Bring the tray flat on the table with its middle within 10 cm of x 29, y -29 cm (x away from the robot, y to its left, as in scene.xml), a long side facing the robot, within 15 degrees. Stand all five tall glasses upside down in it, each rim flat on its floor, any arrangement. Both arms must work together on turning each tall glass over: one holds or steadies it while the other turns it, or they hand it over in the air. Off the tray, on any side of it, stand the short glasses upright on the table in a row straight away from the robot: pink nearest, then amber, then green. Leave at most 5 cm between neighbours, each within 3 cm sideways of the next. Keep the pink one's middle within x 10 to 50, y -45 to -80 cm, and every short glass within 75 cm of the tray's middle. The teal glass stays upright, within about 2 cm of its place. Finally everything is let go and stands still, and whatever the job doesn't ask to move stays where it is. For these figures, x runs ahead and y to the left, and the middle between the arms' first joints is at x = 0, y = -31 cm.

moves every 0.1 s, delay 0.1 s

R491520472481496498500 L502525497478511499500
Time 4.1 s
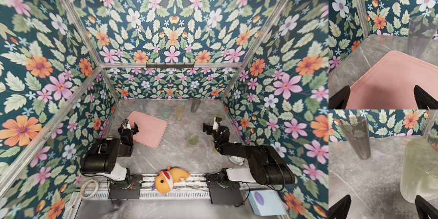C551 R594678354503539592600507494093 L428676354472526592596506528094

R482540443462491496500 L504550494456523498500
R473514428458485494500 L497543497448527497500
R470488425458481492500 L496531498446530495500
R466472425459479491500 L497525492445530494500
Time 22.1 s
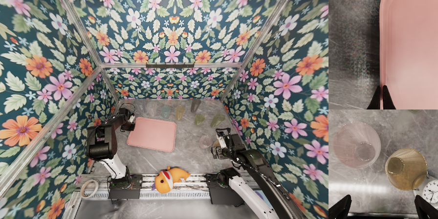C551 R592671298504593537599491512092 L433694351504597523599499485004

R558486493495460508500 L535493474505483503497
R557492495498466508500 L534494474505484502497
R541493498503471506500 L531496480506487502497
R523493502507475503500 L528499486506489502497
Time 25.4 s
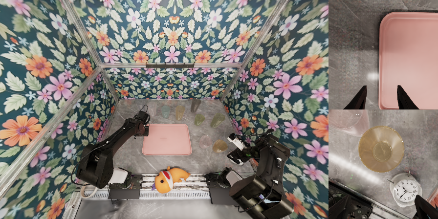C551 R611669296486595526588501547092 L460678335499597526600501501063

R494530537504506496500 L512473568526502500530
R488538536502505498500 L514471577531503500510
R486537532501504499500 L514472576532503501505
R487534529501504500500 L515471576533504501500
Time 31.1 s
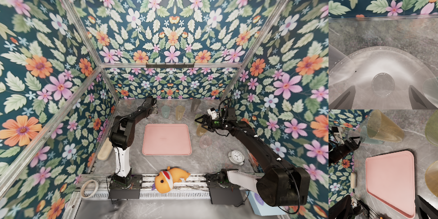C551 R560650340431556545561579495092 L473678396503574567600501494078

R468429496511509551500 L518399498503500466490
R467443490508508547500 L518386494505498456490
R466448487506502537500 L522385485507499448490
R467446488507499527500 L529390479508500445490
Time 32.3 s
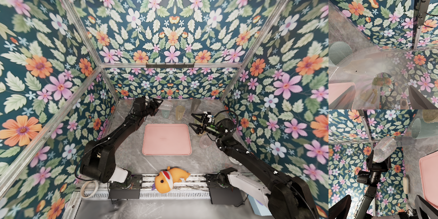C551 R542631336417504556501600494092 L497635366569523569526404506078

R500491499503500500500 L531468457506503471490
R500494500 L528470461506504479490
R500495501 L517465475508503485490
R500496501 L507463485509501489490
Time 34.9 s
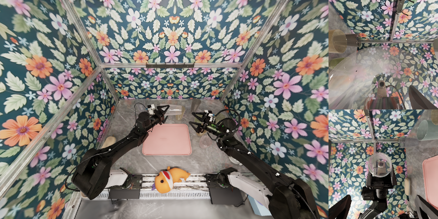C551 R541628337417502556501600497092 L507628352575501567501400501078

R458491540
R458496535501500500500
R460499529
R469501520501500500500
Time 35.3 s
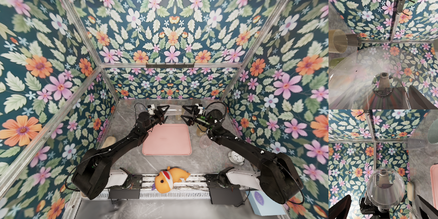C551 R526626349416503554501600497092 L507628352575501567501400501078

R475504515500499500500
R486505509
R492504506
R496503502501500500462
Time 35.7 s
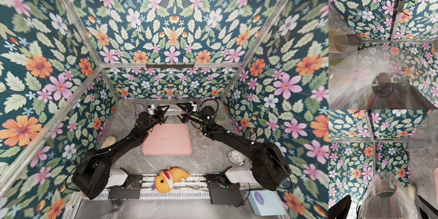C551 R521626352416503553502600497092 L507628352575502567501400501078

R496503502501499500462
R496502502501499500479
R496499501502499501491 L500503500
R497499501502499500491 L500503500
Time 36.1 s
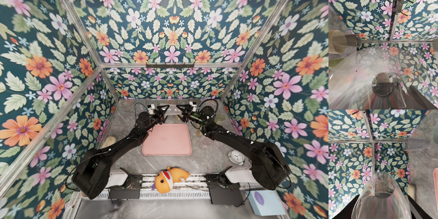C551 R520627353416504554502600496063 L507628352574500567500400500078

R497499500501499500491 L500503500
R498499500 L501502499498500500516
R498499500 L501502499499501500516
R499498499 L501502499499501500512
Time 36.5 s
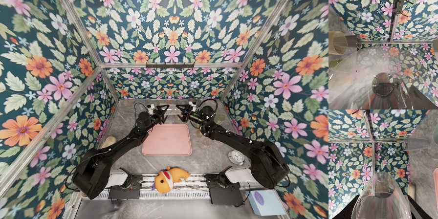C551 R520628353415504553502600496063 L507628353574501567501400500086

R500497499
R501496500
R501497500
R501497500 L496504483499503501500
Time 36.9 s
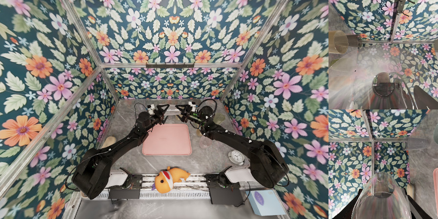C551 R519628353415504553503600497063 L507628353574502567501400501092

R501498499 L491508467498506502500
R495523493500496484490 L475523462498507510500
R489548488500492467490 L462534466498506516500
R487551486502489455490 L447541493500502529500
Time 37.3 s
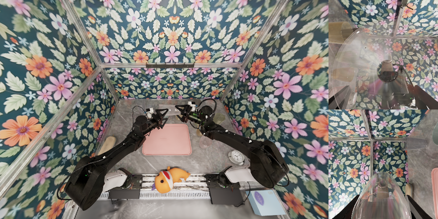C551 R518630353415511551512599499063 L502632343578507562506400503093

R489549485504487449490 L437545514502499538500
R495547487505486447490 L434540529504498547500
R500551487505485445490 L436532535506498552500
R503557485503485443490 L441530537506500555500
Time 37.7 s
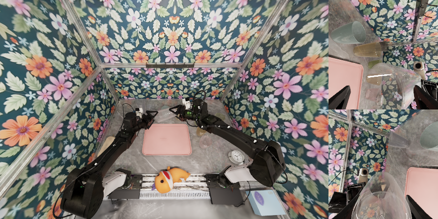C551 R511633351420541544551585515063 L480641353565533569543410503093

R506558484503485442490 L441533536504500556500
R510556483503484441490 L439535537503500557500
R513553484504484441490 L438533538503500558500
R511547488505485445490 L440527542505499557500
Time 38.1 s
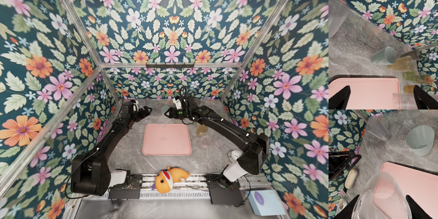C551 R507640349438568539578554531063 L467648365544555571578437500093

R508542492507486448490 L442522545506499555500
R500545496507489458490 L448519543506499547500
R494550499507491466490 L451516541505499540500
R502557496502495476490 L458515532503499529500
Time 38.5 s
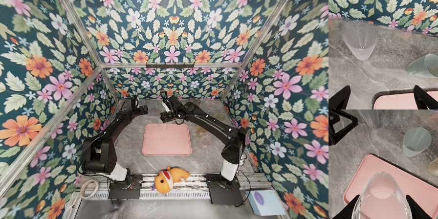C551 R501648349462583541586516548063 L454657378516567572598479497093

R509558495499497484490 L464513528502499519500
R515554495497500489490 L474504518502499512500
R515551495497501492490 L483497512503500507500
R514539495497501493490 L490492508504500505500
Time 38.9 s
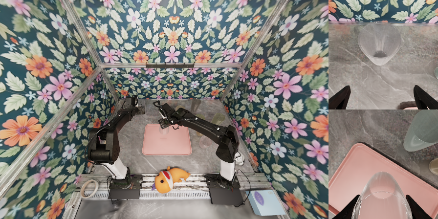C551 R501665347473588539585503552063 L446664384504570571600497497093

R514533494497501493490 L492491507504500504500
R513523495497501494490 L492491507504499503500
R513518496497501494490 L492491507503499503500
R513516496497501494490 L493493506503498502500
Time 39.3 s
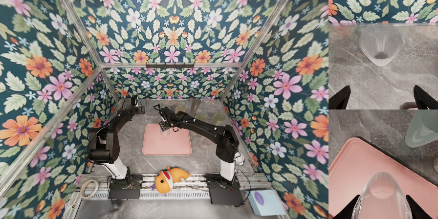C551 R501669347473588539585503552063 L445663385504569572600499496093

R513516495497501494490 L495495504
R513516494497501494490 L497500501
R514516494496502493490 L499502499
R513514494497501494490 L499502499
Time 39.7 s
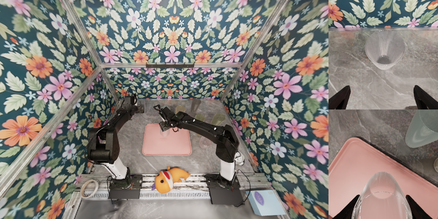C551 R502671346474589539585502552063 L444661386502567574600500497093

R509509496497501496490 L500502499
R507507496498501497490 L500502499
R504503498 L500502499
R502502499 L500502499
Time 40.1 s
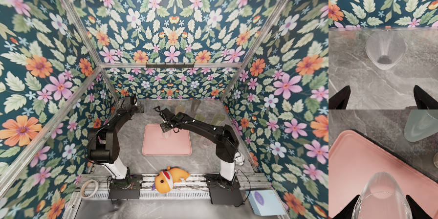C551 R504672345477590537585500552063 L444661386502567574600500497093

L500502499
L501502499
L501502499
R499504500 L503506515500500500500
R498508502501500501490 L505510530502500500500
R499510501500500500490 L505517542
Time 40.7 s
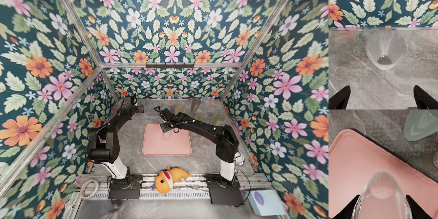C551 R504673345478590538585500552063 L444663388502568573600500498093

R501512499 L506520546502501500500
R502511497498500498530 L505518542
R503511496497500498530 L505516539502500500500
R507509493495500496520 L504512531
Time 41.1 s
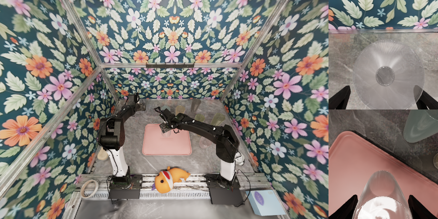C551 R504673346477589539586499552082 L444672401501569573600501498093

R509509491494500495500 L504509526501500500500
R507494490494499496500 L503503516
R504479491495499499500 L503498508
R490453499497500511500 L503497502500500500472
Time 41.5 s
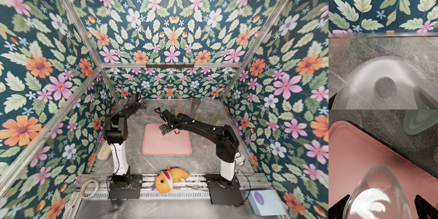C551 R507674343482592535586497552092 L444677409501568573600501498093

R478434505500501523500 L503497502500500500472
R488428503497506535500 L503499498498500500485
R502425498495509544500 L503501495496500500486
R515430494493512550500 L506489491496499499486
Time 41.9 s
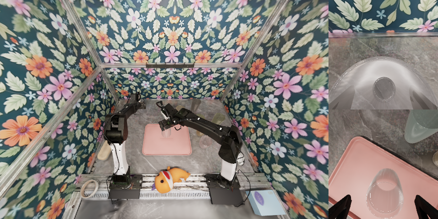C551 R505661345467588534587514548092 L444677409501569573600501498080

R517436492492512552500 L510477488496498497490
R514442491491511554500 L531461477498500488490
R512444491492509555500 L553445467500503480490
R515443491493509555500 L566428460504504467490
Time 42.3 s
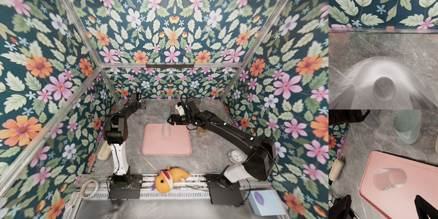C551 R517648343439570537579554528092 L447675406502572569600497500080

R518439491494509556500 L570420458507504456490
R522436490496508556500 L566425455505502449490
R525436489497508555500 L562434454502502445490
R527449484496507550500 L563439453501503443490
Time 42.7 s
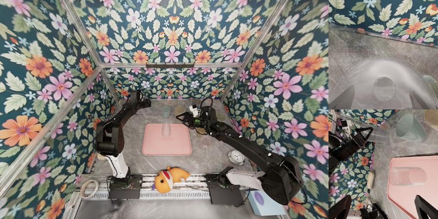C551 R528641340420540545548588507092 L464655393529563572592461498080

R527461480495505545500 L565438451501505442490
R527466483498504534500 L565434450503505442490
R528466489501504525500 L562429449504505442490
R517464494505502516500 L557433450505503445490
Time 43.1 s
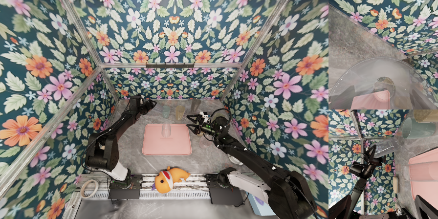C551 R540637337418512556509599492092 L483645376559540571555417502080

R506470493506499510500 L551439451504501448490
R498480493505496506500 L546450454503501456490
R497486494504496504500 L542459457502501463490
R497488494505496503500 L536460463503502473490
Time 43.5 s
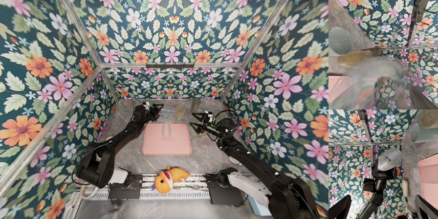C551 R543632337419506558502600493092 L499639361571516568518402505080

R497489494505496502500 L532460466504504481490
R497491495504497501500 L518462478505502487490
R498493497503498501500 L507468486506501491490
R499495498 L499477493505499494490
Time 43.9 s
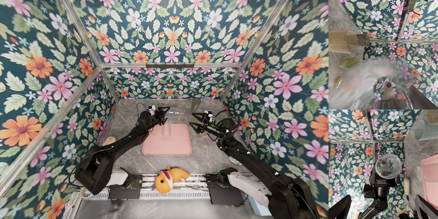C551 R542630336417503556500600496092 L508633354575508566505400505080

R500496499 L499482494504500495490
L499483494504500496490
L500483493504501496490
L500484493504501496490
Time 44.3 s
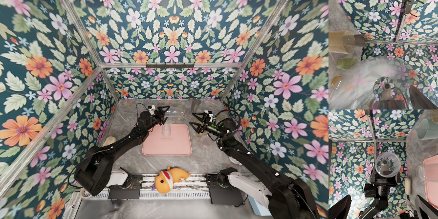C551 R542629335417501555500600497092 L507632354574506566504400505080

L501489495504501497490
L501496497
L501501499
L501503500
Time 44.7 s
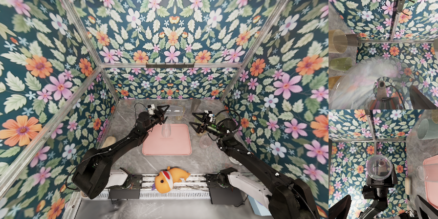C551 R542629335417501555500600497092 L507628352575501566501400501080

L501503500
L501502500
L501502500
L500502500
L500502500
L500502500
L500502501
L500502501
R491495512501502500500 L500502501
R482490524503504500500 L500502501
R467488534503503499500 L500502501
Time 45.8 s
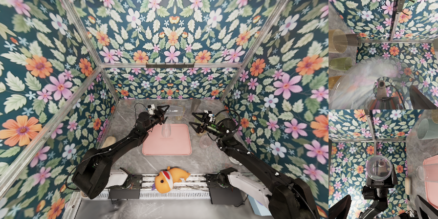C551 R541629336417502555500600497092 L507628352575501566501400501080

R460487538504502499500 L500502501
R460489534504502500500 L500502501
R464492530504502500500
R472496522503501500500 L500502501
